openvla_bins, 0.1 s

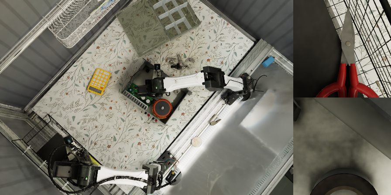R 55 -74 1449, 0 -21 98, 100 -2 0, 76. L -309 246 1146, -40 -16 90, 87 -37 32, 27. Camera 1468, 0 -15 -99

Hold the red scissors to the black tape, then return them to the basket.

129 128 130 128 128 128 208 128 128 130 128 129 128 70
